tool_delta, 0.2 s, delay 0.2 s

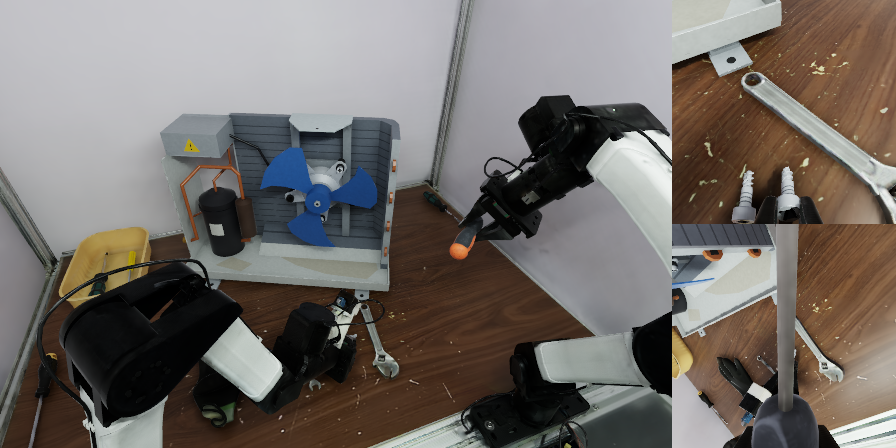R 232 380 500, -48 83 29, 69 56 -46, 24. L 20 626 453, 50 55 68, 81 0 -59, 12. Camera 657, 0 59 80, 100 0 0

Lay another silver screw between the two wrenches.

R500500500500500500476 L499500500500500500514
